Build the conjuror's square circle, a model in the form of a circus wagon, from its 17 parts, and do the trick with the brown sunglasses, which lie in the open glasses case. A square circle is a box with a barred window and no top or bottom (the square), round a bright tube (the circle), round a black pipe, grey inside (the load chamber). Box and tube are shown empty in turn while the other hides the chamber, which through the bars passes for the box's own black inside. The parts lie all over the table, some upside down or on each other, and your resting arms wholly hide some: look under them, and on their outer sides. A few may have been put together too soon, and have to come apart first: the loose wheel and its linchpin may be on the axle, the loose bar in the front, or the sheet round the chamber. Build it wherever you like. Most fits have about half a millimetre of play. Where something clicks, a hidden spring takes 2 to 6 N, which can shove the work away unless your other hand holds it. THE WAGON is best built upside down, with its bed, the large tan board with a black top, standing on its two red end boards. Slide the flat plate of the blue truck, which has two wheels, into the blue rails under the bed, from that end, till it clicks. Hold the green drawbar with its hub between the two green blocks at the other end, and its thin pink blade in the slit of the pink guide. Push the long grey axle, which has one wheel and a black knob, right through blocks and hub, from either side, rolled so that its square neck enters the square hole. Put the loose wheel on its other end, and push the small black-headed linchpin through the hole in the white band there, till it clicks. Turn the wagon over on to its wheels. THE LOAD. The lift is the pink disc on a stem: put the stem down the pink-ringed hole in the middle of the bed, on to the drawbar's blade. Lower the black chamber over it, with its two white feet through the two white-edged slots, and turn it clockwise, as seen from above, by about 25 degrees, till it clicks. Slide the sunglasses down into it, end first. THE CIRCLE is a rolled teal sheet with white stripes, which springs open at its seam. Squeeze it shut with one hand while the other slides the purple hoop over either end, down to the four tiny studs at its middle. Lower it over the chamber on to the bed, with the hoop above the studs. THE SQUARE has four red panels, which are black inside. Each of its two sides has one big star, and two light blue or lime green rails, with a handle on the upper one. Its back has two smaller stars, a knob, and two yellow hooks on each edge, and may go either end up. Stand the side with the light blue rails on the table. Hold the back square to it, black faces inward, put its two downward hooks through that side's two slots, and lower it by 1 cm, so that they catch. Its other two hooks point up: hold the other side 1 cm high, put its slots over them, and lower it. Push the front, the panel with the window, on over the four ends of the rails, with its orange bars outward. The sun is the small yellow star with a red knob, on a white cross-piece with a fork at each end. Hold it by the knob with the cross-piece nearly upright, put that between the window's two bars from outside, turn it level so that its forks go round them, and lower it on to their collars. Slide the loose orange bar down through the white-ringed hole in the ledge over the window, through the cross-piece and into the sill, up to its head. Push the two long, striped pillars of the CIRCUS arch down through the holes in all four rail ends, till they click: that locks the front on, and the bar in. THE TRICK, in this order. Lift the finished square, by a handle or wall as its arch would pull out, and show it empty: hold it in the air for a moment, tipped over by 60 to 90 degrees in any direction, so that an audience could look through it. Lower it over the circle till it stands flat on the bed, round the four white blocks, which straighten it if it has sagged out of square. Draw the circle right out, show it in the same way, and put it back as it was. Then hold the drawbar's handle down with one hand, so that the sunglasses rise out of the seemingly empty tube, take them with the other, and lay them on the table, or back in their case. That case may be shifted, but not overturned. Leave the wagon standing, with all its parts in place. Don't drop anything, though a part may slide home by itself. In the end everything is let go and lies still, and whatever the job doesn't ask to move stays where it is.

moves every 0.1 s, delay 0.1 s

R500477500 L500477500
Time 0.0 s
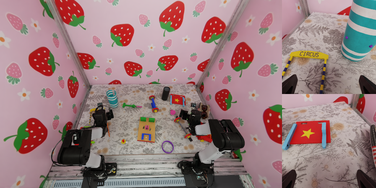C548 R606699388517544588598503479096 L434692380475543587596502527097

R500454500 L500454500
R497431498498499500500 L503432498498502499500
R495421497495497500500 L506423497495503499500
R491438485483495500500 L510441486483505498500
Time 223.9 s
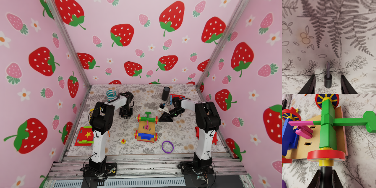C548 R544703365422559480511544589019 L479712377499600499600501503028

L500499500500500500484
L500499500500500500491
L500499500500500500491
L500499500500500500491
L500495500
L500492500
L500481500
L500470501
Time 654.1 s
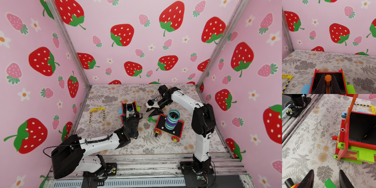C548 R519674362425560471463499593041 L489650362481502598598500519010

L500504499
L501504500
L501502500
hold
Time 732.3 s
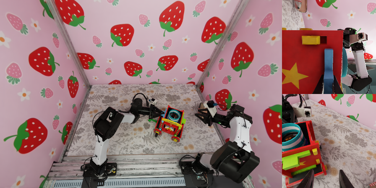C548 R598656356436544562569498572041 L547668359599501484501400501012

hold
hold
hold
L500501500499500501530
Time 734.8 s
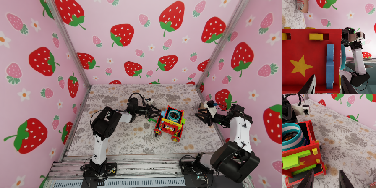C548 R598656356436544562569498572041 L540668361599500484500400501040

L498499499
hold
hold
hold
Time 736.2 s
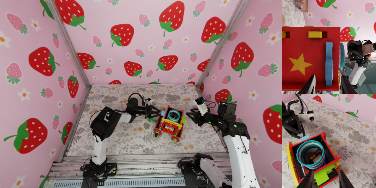C548 R578645349451556566580500559041 L540668361599500483500400500040

R493499509490540497514
R495494510493542496514
R496496510494542496521
R499500509496540496514
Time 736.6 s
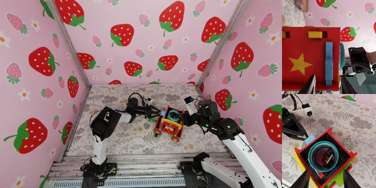C548 R567647347468569565591504541057 L540668361599500483500400500040

R505500508499535497507
R507500506501530499519
R507498505503524500519
R503497505504519500511
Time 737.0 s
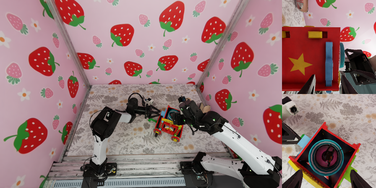C548 R564652347490576564599500516081 L540668361599500483500400500040

R501498505504515500500
R500497505504513500500
R500496505504511501500
R499495505504510501500
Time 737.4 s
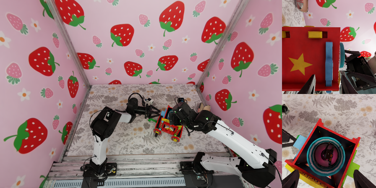C548 R563655347498578562600499504087 L540668361599500483500400500040

R498496505504509500500
R498494505504508500500
R500493505505506500500
R502491506505505500500
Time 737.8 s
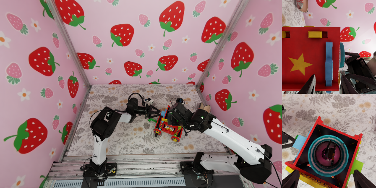C548 R562656346502579561600498499087 L540668361599500483500400500040

R503490506506504500500
R502490506506503500500
R502491506506503500500
R501492505505502500500
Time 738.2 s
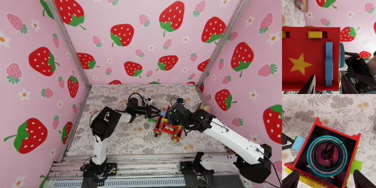C548 R562655347503578562600498497087 L540668361599500483500400500040

R500494504504502501500
R499495503
R499497502
R499499501
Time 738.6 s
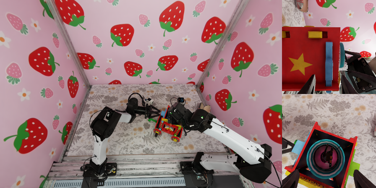C548 R563654348504576565600498496087 L540668361599500483500400500040

hold
hold
hold
hold
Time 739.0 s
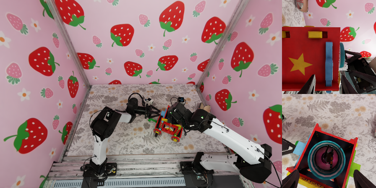C548 R562653348504576565600499495087 L540668361599500483500400500040

R501505503
R501510508
R501514511
R502518510
R500517508498498499500
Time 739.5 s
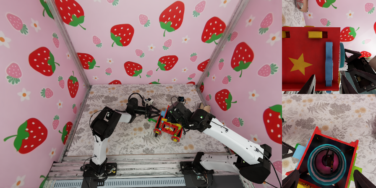C548 R563655351504574567600500494087 L540668361599500483500400500040

R499516506497497499500
R498515506497497499500
R499515506497498499500
R499517506497498499500
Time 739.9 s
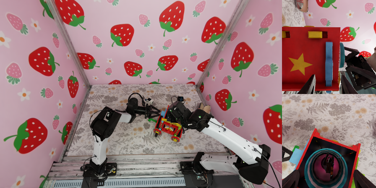C548 R563656353504574567600500494087 L540668361599500483500400500040

R499518506497498498500
R499516504496498498500
R498513502496498498500
R499512500496498499500
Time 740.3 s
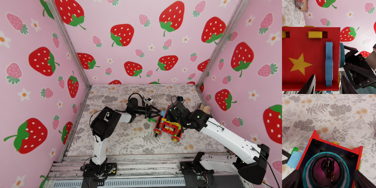C548 R563658354504574567600500494087 L540668361599500483500400500040

R499511500496498499500
R500511499496498499500
R500511499496498498500
R500510499497498498500
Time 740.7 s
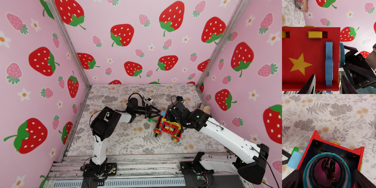C548 R562659355504575567600500495087 L540668361599500483500400500040

R500507499
R500504500
hold
hold
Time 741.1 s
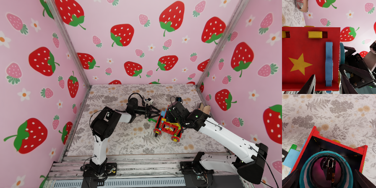C548 R562661354504576565600498496087 L540668361599500483500400500040

hold
hold
R501500500500501500495
R501500500500501500495
R501500500500501500493
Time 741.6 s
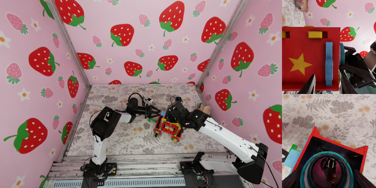C548 R562661354503576565600499497084 L540668361599500483500400500040

R501500500500501500493
R501500500500500500493
R501500500500500500493
R500500499500500500493
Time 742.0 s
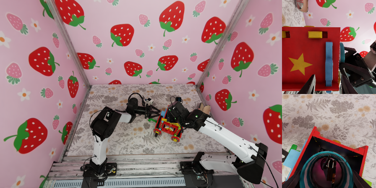C548 R562661354504576565600498496074 L540668361599500483500400500040

R500500499500500500493
R500500499500500500495
R500500499500500500495
R500496499500500500506
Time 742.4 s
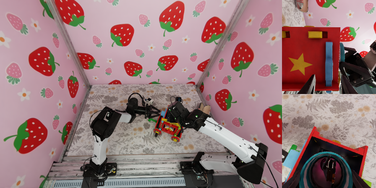C548 R562661354504576565600498496073 L540668361599500483500400500040

R500492499
R500480499
R500468499500499500500
R500458500501496501500
R500455500501492501500
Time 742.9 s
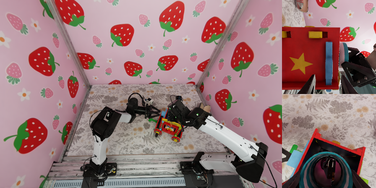C548 R562655354503576565600498497073 L540668361599500483500400500040

R500457499501488500500
R500459499500486499500
R499460498500485499500
R498459498500484499500
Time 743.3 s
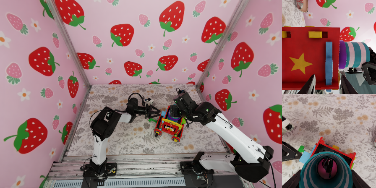C548 R563644355498576565600499505073 L540668361599500483500400500040

R497459498500483499500
R497459498500483499500
R496460497500483500500
R496461496500483500500
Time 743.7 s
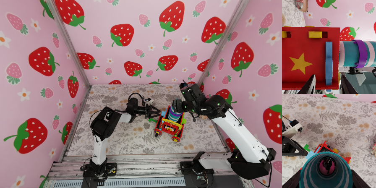C548 R563632355490576564598499518073 L540668361599500483500400500040

R496461495500482500500
R497461495500482500500
R496474494500486500500
R496486494500490499500
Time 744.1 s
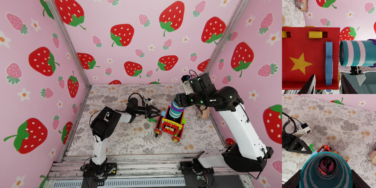C548 R563620356481576563595499530073 L540668361599500483500400500040

R496496493500493499500
R497495496501495501500
R496492499502496502500
R496491500503497502500
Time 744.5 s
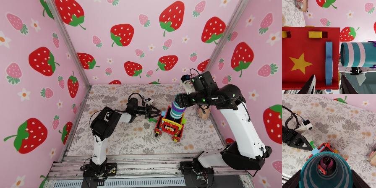C548 R562620354480578559593497536073 L540668361599500483500400500040

R497491500503498502500
R498493501502499502500
R498495501
R499497501
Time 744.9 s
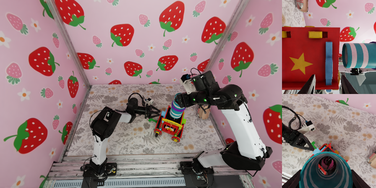C548 R562618354477577560593498538073 L540668361599500483500400500040

hold
hold
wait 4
R499492501498500507500
R498484501495499515500
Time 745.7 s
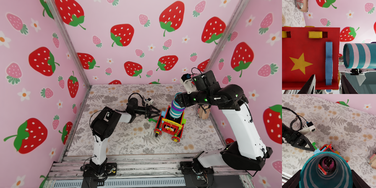C548 R562618354476576560593499538073 L540668361599500483500400500040

R498479501494499520500
R495480496492497523500
R492489492490496524500
R489494491489495525500
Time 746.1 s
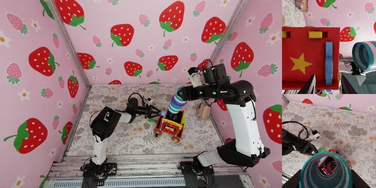C548 R564610358464572560592516535073 L540668361599500483500400500040

R488498491488495526500
R487499492489495527500
R487497492491495529500
R487494492493495529500
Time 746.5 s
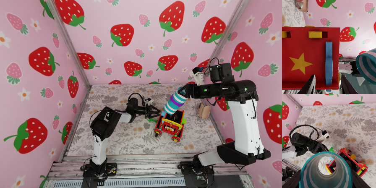C548 R564612358447567551585543531073 L540668361599500483500400500040

R487492493495495530500
R486492494495495530500
R486493495495495530500
R487492495495495530500
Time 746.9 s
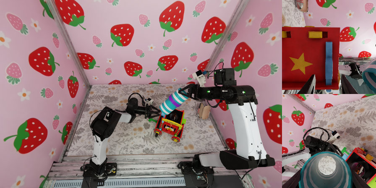C548 R563614358432555548571565527073 L540668361599500483500400500040

R488492495495495530500
R488491495495495530500
R489491495495495530500
R489490495495495530500
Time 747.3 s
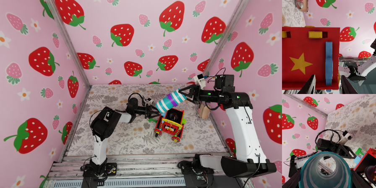C548 R562615359421541546554581522073 L540668361599500483500400500040

R491490495496495530500
R491489495496495530500
R493486494498495522500
R494482494500495514500
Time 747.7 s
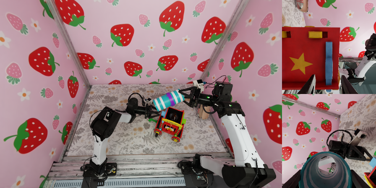C548 R561618360413522544531594515073 L540668361599500483500400500040

R495482493502495507500
R496489492501496504500
R497494492500497503500
R497495493500497503500
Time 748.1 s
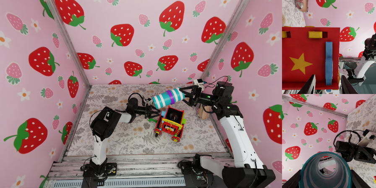C548 R560614360411515543524596517073 L540668361599500483500400500040

R498497493
R499500495
R499503498
R500504501
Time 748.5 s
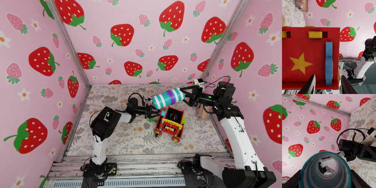C548 R559612358409512541521596518073 L540668361599500483500400500040

R501503502
R500502501
R500502501
R500502501
hold
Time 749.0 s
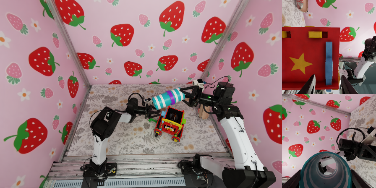C548 R559613358409512540521596517073 L540668361599500483500400500040

hold
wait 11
R500498500502500492500
R500497498504500485500
R501494498506500479500
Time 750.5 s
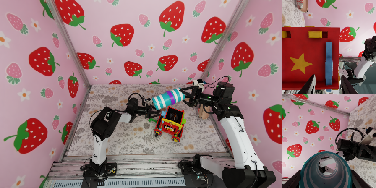C548 R560613359410515541524595518073 L540668361599500483500400500040

R500497493507499476500
R499503491505499475500
R500507491504499474500
R501507491503500474500
